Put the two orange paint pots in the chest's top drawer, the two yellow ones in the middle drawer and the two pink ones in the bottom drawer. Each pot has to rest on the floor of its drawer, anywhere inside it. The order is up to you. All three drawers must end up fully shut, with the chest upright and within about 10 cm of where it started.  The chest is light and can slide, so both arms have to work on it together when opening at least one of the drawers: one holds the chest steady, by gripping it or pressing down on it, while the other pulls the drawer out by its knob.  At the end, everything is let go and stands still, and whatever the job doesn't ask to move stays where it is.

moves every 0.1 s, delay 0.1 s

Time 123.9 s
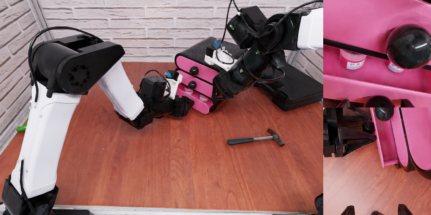C543 R542595360474591532582503558044 L523623386569537563573470438052

L509505509
L510504510
L510503510
L507503507
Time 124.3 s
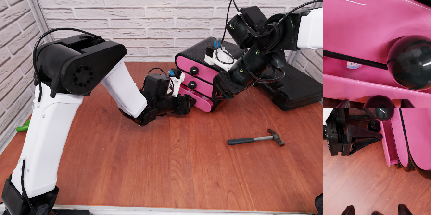C543 R542595360474591532582503558044 L525623389568538562573470438052

L506502506
L506502506
L507502507
L508501508
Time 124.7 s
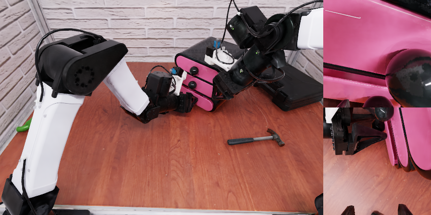C543 R542595360474591532582503558044 L527623390568539562573470438052

L508501508
L507501507
L506502506
L505502505
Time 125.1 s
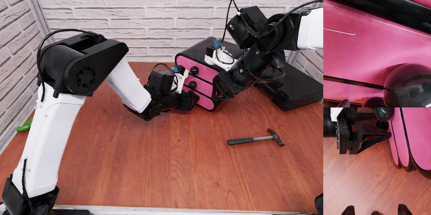C543 R542595360474591532582503558044 L528622391568539562573470438052

L504502505
L504502504
L504502504
L504502505
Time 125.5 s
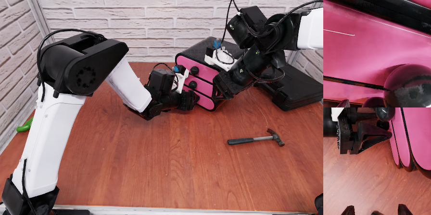C543 R542595360474591532582503558044 L529622392568539562573470438052

L503502504
L502501503
L501500502
L501499502
